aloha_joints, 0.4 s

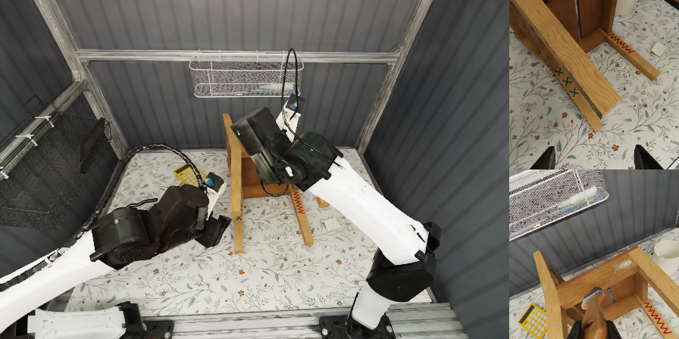R joints 55 98 122 -64 58 52, 340 -78 432, 92 -16 -36, -27 -93 -27, 18. L joints -60 63 70 -50 -19 -17, 204 71 291, 63 -43 -64, -56 -83 0, 58. Camera -121 -5 805, 68 -3 -73, -2 -100 2
[-1.039, 1.102, 1.229, -0.878, -0.338, -0.291, 0.62, 0.955, 1.715, 2.125, -1.115, 1.011, 0.912, 0.19]

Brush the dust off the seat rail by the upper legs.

[-1.039, 1.102, 1.229, -0.878, -0.338, -0.291, 0.62, 0.804, 1.730, 2.235, -1.167, 0.993, 0.883, 0.00]
